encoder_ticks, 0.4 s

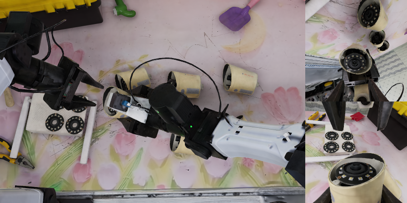R joints 57 104 52 22 -6 -20, 243 124 110, 36 79 -49, 93 -28 23, 63. L joints -3 84 67 -72 40 -59, 247 186 179, -3 -66 -75, 83 -43 35, 40. Camera -5 2 861, 33 8 -94, 3 -100 -7
2697,3229,2634,2301,1980,1820,63,2010,3003,2814,1230,2508,1381,40

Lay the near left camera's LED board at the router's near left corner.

2697,3229,2634,2299,1980,1820,22,1981,3014,2756,1309,2528,1349,39
